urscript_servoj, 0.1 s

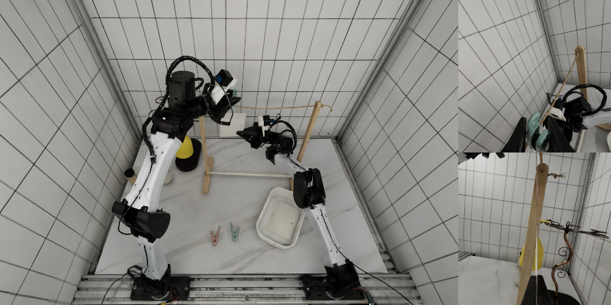R joints 17 161 137 83 -68 48, 515 20 277, -9 94 32, 99 5 13, 1. L joints -20 109 135 -36 36 26, 447 47 498, 56 -82 -14, -80 -49 -34, 21. Camera -117 67 896, 64 0 -76, 0 -100 0
servoj([0.2916, 2.8072, 2.3826, 1.4437, -1.1858, 0.8423]) # right
rq_move(252) # right
servoj([-0.3439, 1.9049, 2.3627, -0.6354, 0.6221, 0.4540]) # left
rq_move(197) # left

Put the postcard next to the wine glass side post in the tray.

servoj([0.2916, 2.8094, 2.3858, 1.4440, -1.1858, 0.8423]) # right
rq_move(255) # right
servoj([-0.3524, 1.8540, 2.3662, -0.6615, 0.6079, 0.4376]) # left
rq_move(213) # left
